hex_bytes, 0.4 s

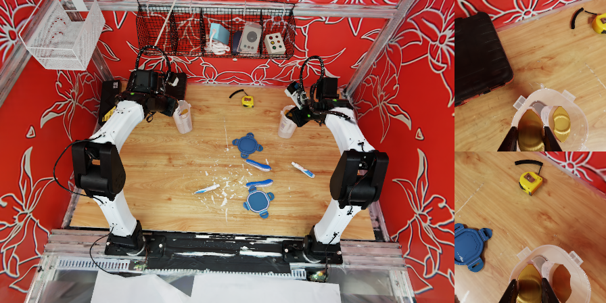R 249 752 578, -41 76 51, 78 0 62, 24. L -205 746 617, 29 76 59, 90 -1 -44, 24. Camera 908, 1 88 48, 100 -1 0

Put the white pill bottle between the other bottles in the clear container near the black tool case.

800800800800800800FFF8048027FB800800800FFF
